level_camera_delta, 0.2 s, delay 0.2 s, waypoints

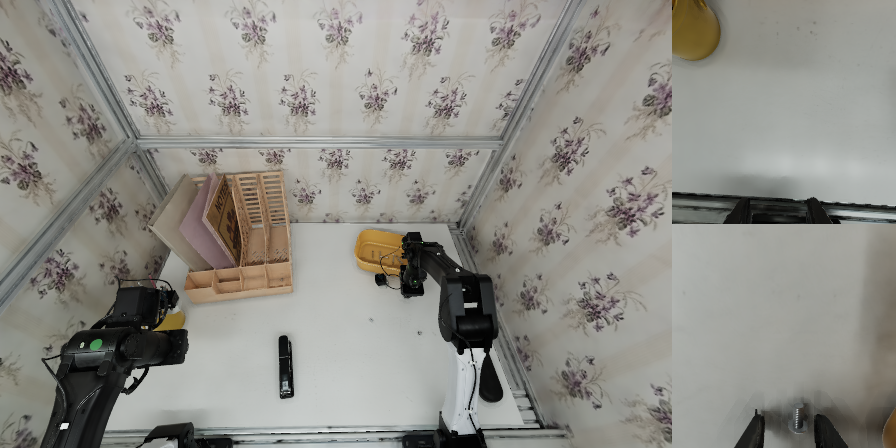R 253 866 497, 1 100 7, 5 -7 100, 26. L -345 672 238, -4 94 33, 100 1 9, 28. Camera 883, 1 73 68, 100 -2 0

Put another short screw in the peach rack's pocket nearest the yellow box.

R500502505502500500489 L500500499499499500499
